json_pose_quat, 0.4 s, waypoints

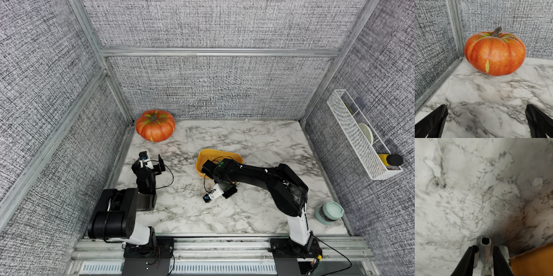R 239 -32 25, 8 -16 -98, 86 52 -1, 22. L 366 350 124, 96 23 -18, 23 -97 0, 92. Camera -109 66 872, 63 0 -78, 0 -100 0
{"right": {"position": [0.239, -0.032, 0.025], "rotation": [0.074, 0.489, 0.868, -0.047], "gripper": 0.022}, "left": {"position": [0.366, 0.350, 0.124], "rotation": [0.077, -0.763, -0.090, -0.636], "gripper": 0.092}}

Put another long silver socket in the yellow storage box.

{"right": {"position": [0.241, -0.032, 0.015], "rotation": [0.074, 0.497, 0.863, -0.045], "gripper": 0.021}}
